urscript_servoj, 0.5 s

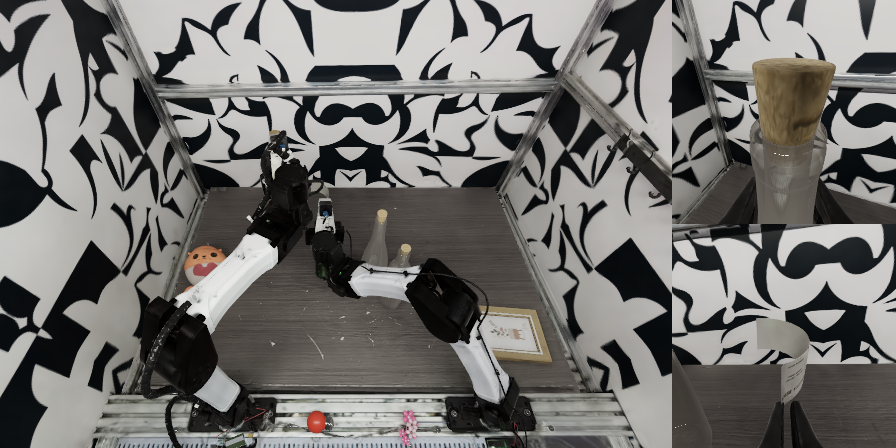R joints 53 129 89 37 48 7, 466 94 201, 100 7 -2, 7 -100 -6, 4. L joints -27 90 80 11 -48 1, 466 195 393, 94 33 -2, 33 -94 -2, 33. Camera -129 54 887, 63 0 -78, 0 -100 -1
servoj([0.9274, 2.2517, 1.5483, 0.6448, 0.8461, 0.1201]) # right
rq_move(244) # right
servoj([-0.4704, 1.5736, 1.3969, 0.1893, -0.8410, 0.0119]) # left
rq_move(162) # left

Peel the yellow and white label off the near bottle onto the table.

servoj([0.9329, 2.2528, 1.5438, 0.6376, 0.8588, 0.1244]) # right
rq_move(255) # right
rq_move(255) # left
